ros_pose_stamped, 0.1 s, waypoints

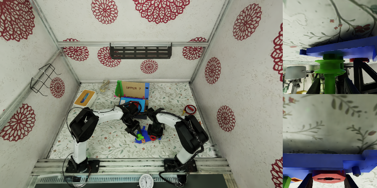R 178 -148 30, -22 11 -97, -27 -96 -5, 42. L 181 -43 60, -46 -53 -72, 69 -72 9, 33. Camera -130 -64 879, 64 0 -77, -1 -100 0
right_pose: {position: {x: 0.1779, y: -0.1483, z: 0.0297}, orientation: {x: -0.983, y: 0.135, z: 0.117, w: 0.041}}
right_gripper: {position: 0.0418}
left_pose: {position: {x: 0.1811, y: -0.0429, z: 0.0601}, orientation: {x: 0.865, y: 0.333, z: -0.332, w: 0.178}}
left_gripper: {position: 0.0332}

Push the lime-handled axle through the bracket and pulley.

right_pose: {position: {x: 0.1763, y: -0.1561, z: 0.0174}, orientation: {x: -0.984, y: 0.131, z: 0.117, w: 0.017}}
right_gripper: {position: 0.0000}
left_pose: {position: {x: 0.1730, y: -0.0412, z: 0.1055}, orientation: {x: 0.865, y: 0.331, z: -0.337, w: 0.172}}
left_gripper: {position: 0.0336}
